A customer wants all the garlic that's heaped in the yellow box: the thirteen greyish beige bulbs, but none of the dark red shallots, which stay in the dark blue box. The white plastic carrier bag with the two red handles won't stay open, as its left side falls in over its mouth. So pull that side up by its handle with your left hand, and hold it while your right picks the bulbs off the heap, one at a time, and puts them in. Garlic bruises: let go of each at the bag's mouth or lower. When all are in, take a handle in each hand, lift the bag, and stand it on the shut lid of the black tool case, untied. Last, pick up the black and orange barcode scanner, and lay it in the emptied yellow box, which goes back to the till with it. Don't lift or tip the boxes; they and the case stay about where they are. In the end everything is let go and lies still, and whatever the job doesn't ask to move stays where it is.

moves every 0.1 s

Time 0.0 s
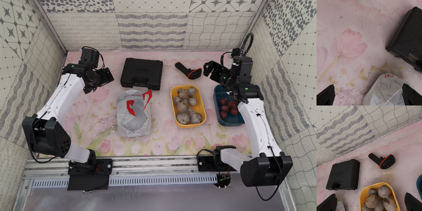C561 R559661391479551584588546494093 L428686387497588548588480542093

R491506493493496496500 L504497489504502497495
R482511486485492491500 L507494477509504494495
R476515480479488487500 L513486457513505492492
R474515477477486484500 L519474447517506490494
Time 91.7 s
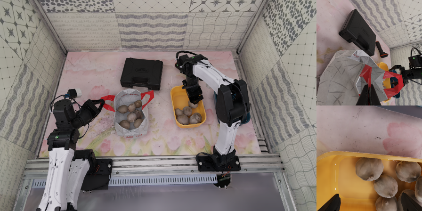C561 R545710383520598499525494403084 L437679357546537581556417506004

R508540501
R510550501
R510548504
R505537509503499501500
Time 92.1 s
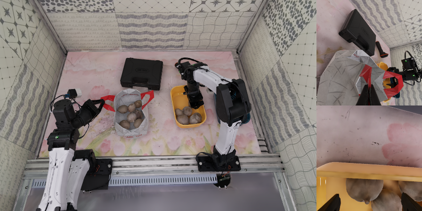C561 R549721381521598498523493403084 L437679357546537581556417506004

R503532508502498501500
R502527505
R502522503
R502518501
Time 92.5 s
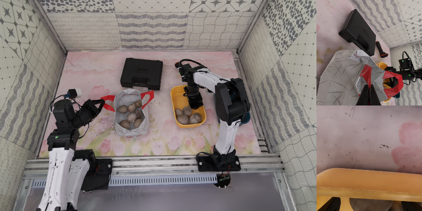C561 R549725383519598501524496403084 L437679357546537581556417506004

R502516499
R502515497498499499495
R503515496497499499495
R503515495497499499491
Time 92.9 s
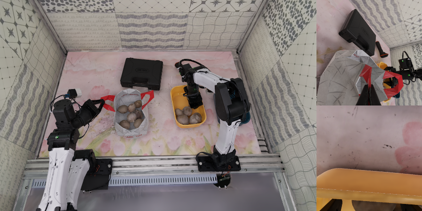C561 R549726384519598502524497403078 L437679357546537581556417506004

R503514495497499499491
R503512496497499499491
R501506498499499499491
R500502500500500500491
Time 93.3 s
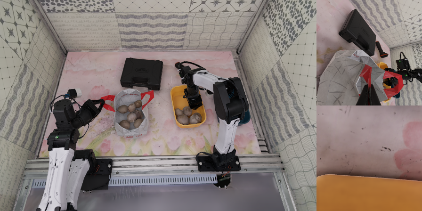C561 R549729383520598500525494403065 L437679357546537581556417506004

R500500500500500500491
R500499500500500500491
R500499500500500500491
R500499500500500500495
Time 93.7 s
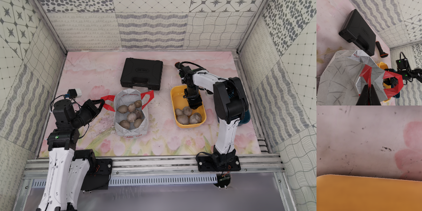C561 R549730383520598500525495403061 L437679357546537581556417506004

R500499500500500500495
R498489500500500500495
R496478500500500500506
R492460499500491500500
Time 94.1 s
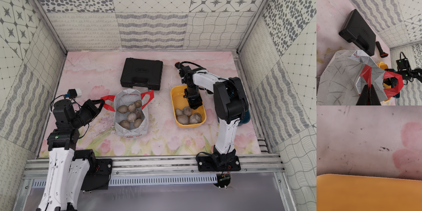C561 R549728383520598499526493404061 L437679357546537581556417506004

R489444501501482501500
R486434497502468502500
R484429491502457503500
R483430483502451503500
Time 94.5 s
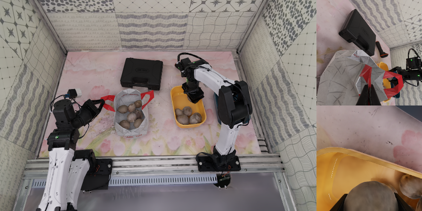C561 R545712383517598506552496415061 L437679357546537581556417506004

R482434478501447503500
R479439474501446503500
R478441471501445503500
R477442469501445503500
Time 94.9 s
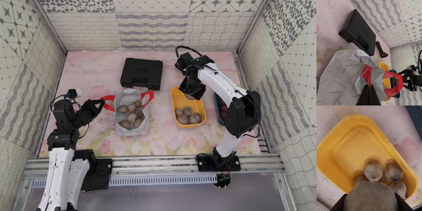C561 R539696376510599513588498452061 L437679357546537581556417506004

R477442468502445504500
R479447471502445504500
R481452473502445504500
R487466481502460503500
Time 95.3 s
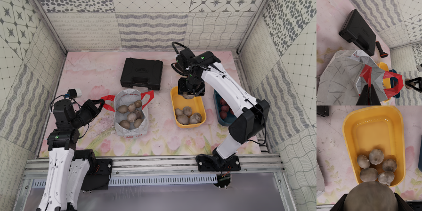C561 R532683369500599515600500501061 L437679357546537581556417506004

R492478487501475503500
R495486492502487503500
R496487495503493504500
R495487498504496504500
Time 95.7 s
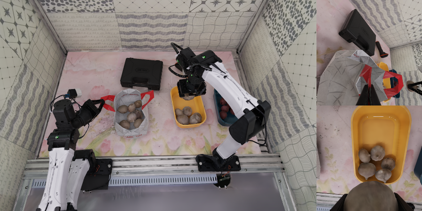C561 R532681367498599512599500516061 L437679357546537581556417506004

R495487498504497504500
R496487499504498504500
R497490500503499503500
R498494500
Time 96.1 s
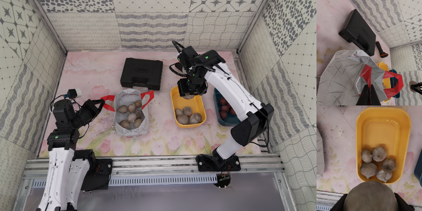C561 R531678366495599516598502518061 L437679357546537581556417506004

hold
hold
R499502501
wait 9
R486500496502502500500
R472498492504503501500
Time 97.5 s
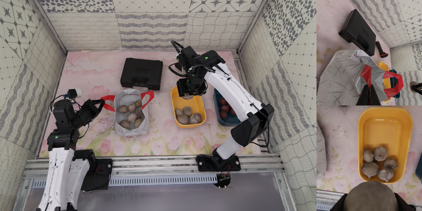C561 R529677365494599516598503518061 L437679357546537581556417506004

R450496486506504501500
R439494487509507501500
R432492488511510501500
R432493489511512501500
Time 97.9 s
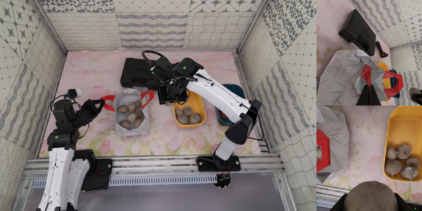C561 R507676356492597521598504521061 L437679357546537581556417506004

R434492491512514501500
R437492491512514501500
R438494491513514503500
R440495492514514504500
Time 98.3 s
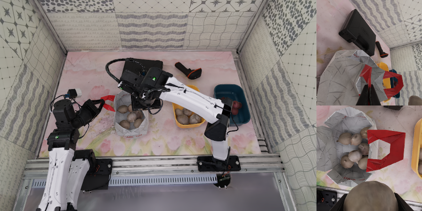C561 R481674349487594531599508515061 L437679357546537581556417506004

R446508507512513503500
R450521523510511501500
R470538544506509495500
R486549558504507491500
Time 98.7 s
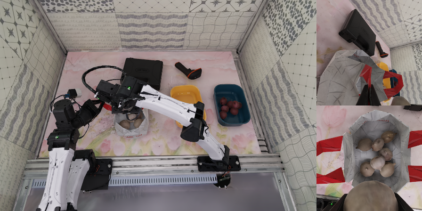C561 R463682352488592536599510509061 L437679357546537581556417506004

R500552566503505492500
R503550570504502495500
R500541559505500498500
R494536548504498500500
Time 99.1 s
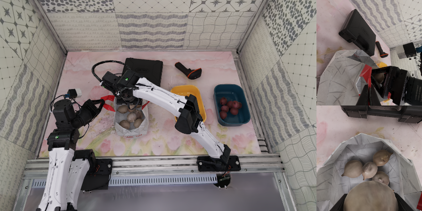C561 R465697371495593537600504502061 L437679357546537581556417506004

R492529535504497500500
R493525524503496499500
R497518517502497499500
R499513513
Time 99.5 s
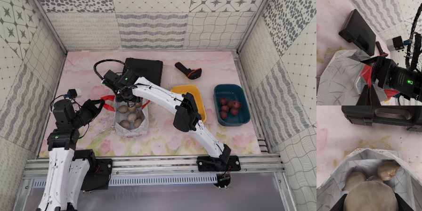C561 R462702376493592539600506505061 L437679357546537581556417506004

R501511510501499498514
R503511509500500497512
R504511508500500497507
R504510508
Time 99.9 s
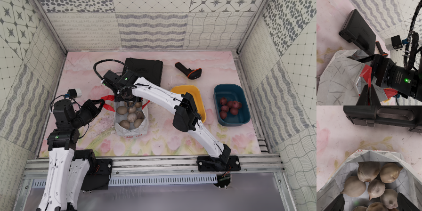C561 R461703377492592539600506506073 L437679357546537581556417506004

R504508507
R504507506
R503496493
R502482480
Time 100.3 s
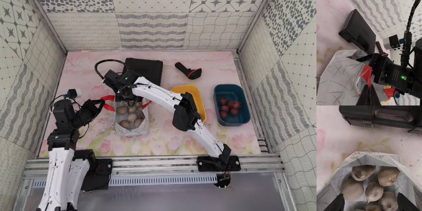C561 R462704378494592538600504505073 L437679357546537581556417506004

R505462461
R505442444
R508424434504501505500
R513412432506502509500
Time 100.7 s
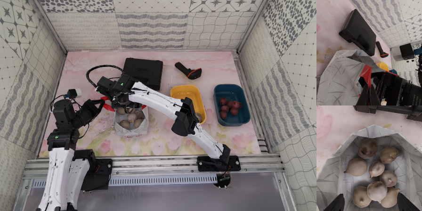C561 R460697366495593538600502508073 L437679357546537581556417506004

R538419443505503507500
R558430458504504504500
R580457486500493497500
R588475508498481493500
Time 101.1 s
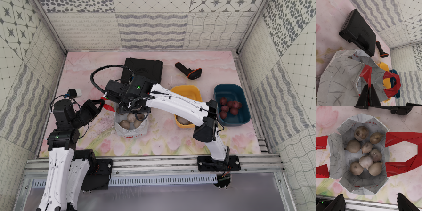C561 R477676350491592538599505512073 L437679357546537581556417506004

R587493521497466493500
R578501524496455497500
R566513521496447500500
R557520519496441502500
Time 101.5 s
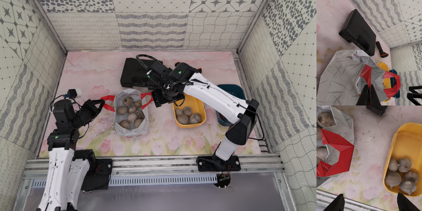C561 R508680361489596526591499542073 L437679357546537581556417506004

R549530519496438503500
R545537518496437503500
R544540517497436504500
R544541517497435505500
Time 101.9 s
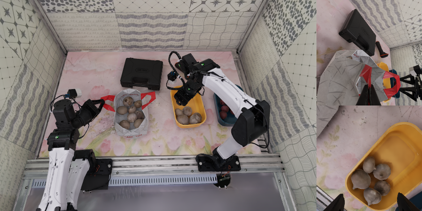C561 R529694370482598509559503580073 L437679357546537581556417506004

R535536514497435504500
R527532509495436503500
R515521501495436503500
R508508497495438504500
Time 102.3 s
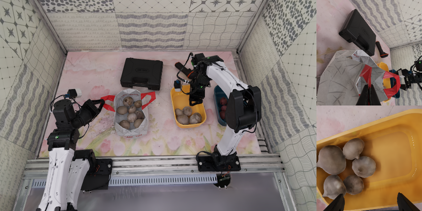C561 R541706376483598492507509599073 L437679357546537581556417506004

R502497493496456504500
R500493489497473504500
R500493485496486503500
R499493486496493502500
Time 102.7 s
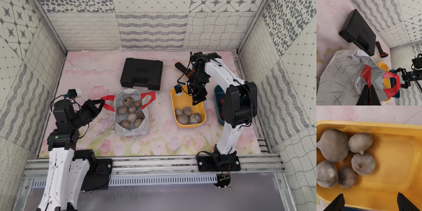C561 R541707376485598487478510597073 L437679357546537581556417506004

R499493488496496502500
R499493489496498502500
R498494491497499502500
R498495494
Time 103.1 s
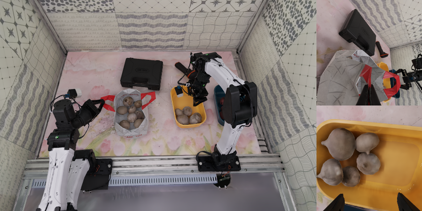C561 R542706374485597483475513596073 L437679357546537581556417506004

R498496496
R498496498
R499497500
R499497501
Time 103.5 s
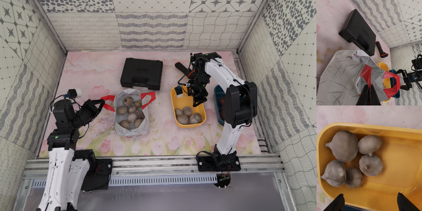C561 R541706373484597482475514596073 L437679357546537581556417506004

R500497501
R500497501
R500498501
hold
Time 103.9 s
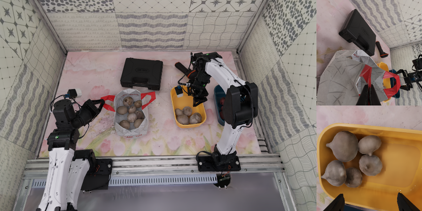C561 R541705373483597483474513596073 L437679357546537581556417506004

hold
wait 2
R498515499
R496528497
R494541494499501500500
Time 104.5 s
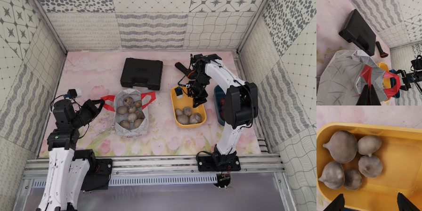C561 R541707373483597483475513596073 L437679357546537581556417506004

R493547494
R490545497
R489544498502501501500
R490538500
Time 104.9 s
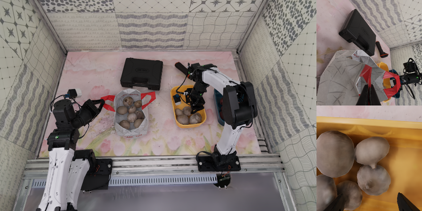C561 R540720370483597483477513596073 L437679357546537581556417506004

R491534500
R493526501
R494523498
R496520496497500500500
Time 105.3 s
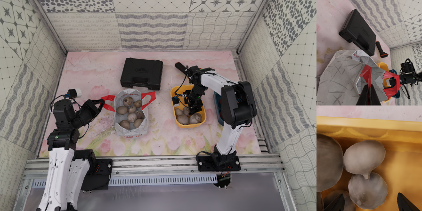C561 R539724371482597486478509597073 L437679357546537581556417506004

R497518494496499500500
R497517493496499500500
R498516492496499499500
R498515492496499499495
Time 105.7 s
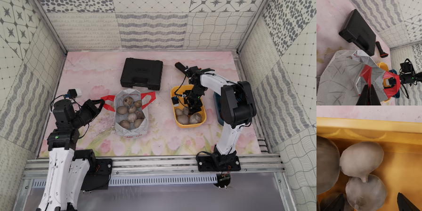C561 R538725372481597487478509597073 L437679357546537581556417506004

R498514492496499499495
R498514492496499499491
R499512493496499499491
R499508496497500499491
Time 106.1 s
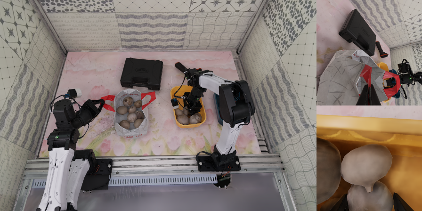C561 R538728370482597483477513597060 L437679357546537581556417506004

R499503499499500500491
R500500500500500500491
R500500500500500500491
R500500500500500500495
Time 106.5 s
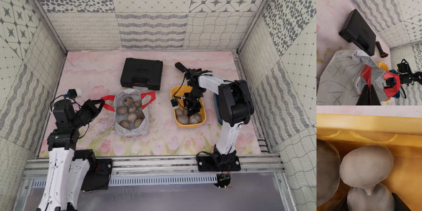C561 R538729370482597483477513596057 L437679357546537581556417506004

R500500500500500500495
R502489502500500500495
R504478504500500500506
R507462506500510500500
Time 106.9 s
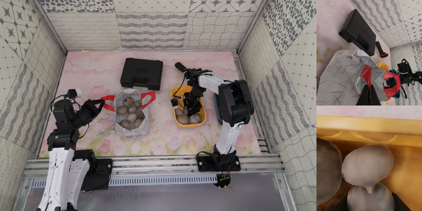C561 R538727370483597482477514596057 L437679357546537581556417506004

R509449510501520499500
R509439507502535498500
R508433504502546497500
R503433497502554497500
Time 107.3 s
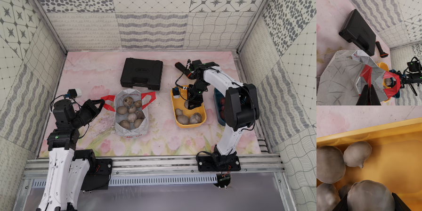C561 R539713373480597490508511599057 L437679357546537581556417506004

R499435494501558497500
R495439490500560496500
R490441488501560495500
R489443487501561495500
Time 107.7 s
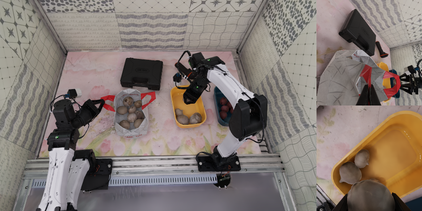C561 R534696371480598501558511581057 L437679357546537581556417506004

R491443487502563494500
R495446489503565494500
R497450490504566494500
R505464494504549495500
